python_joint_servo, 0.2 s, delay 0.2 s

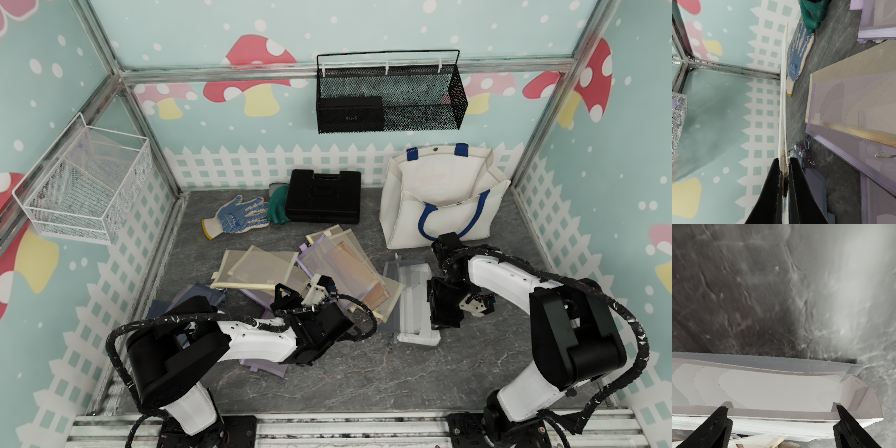R joints 14 92 55 -49 -9 109, 255 -211 47, 0 16 -99, -100 7 1, 69. L joints -58 94 39 -9 -78 13, 287 164 122, 86 47 -19, -5 -29 -95, 3. Camera -150 27 886, 64 0 -77, -1 -100 -1
right.servo_j([0.250, 1.610, 0.952, -0.862, -0.161, 1.898])
right.gripper.move(0.069)
left.servo_j([-1.020, 1.643, 0.677, -0.150, -1.367, 0.231])
left.gripper.move(0.003)

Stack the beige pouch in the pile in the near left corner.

right.servo_j([0.232, 1.642, 0.936, -0.815, -0.154, 1.844])
right.gripper.move(0.070)
left.servo_j([-0.874, 1.602, 0.516, -0.932, -1.315, -0.447])
left.gripper.move(0.000)
